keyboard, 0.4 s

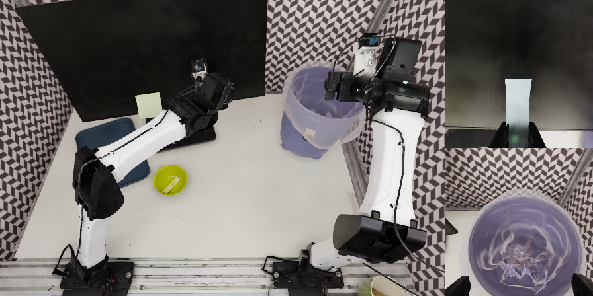R 323 477 515, 0 60 80, 100 -1 0, 92. L -32 592 593, 0 46 89, 96 -25 13, 17. Camera 861, 1 84 55, 100 -1 0

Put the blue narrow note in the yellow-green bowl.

R> x1 L> a23 f12 s37 k9 e7 j5 x6
